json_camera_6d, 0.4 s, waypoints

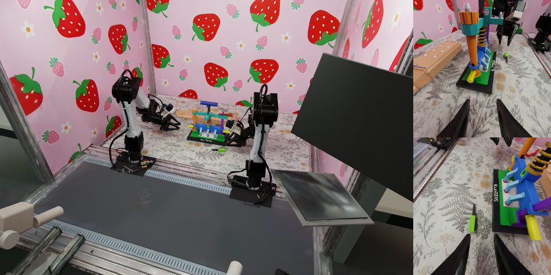R 123 23 1378, -75 38 54, 19 -67 72, 41. L -166 -67 1468, 94 31 16, -5 57 -82, 44. Camera 872, 0 -82 -58
{"right": {"position": [0.123, 0.023, 1.378], "rotation": [-0.637, -0.641, -0.427, 0.187, -0.666, 0.722], "gripper": 0.041}, "left": {"position": [-0.166, -0.067, 1.468], "rotation": [0.339, -0.765, -0.547, -0.047, 0.567, -0.822], "gripper": 0.044}}

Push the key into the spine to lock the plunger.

{"right": {"position": [0.121, 0.048, 1.374], "rotation": [-0.558, -0.741, -0.373, 0.214, -0.563, 0.798], "gripper": 0.042}, "left": {"position": [-0.166, -0.067, 1.468], "rotation": [0.339, -0.765, -0.547, -0.047, 0.567, -0.822], "gripper": 0.045}}
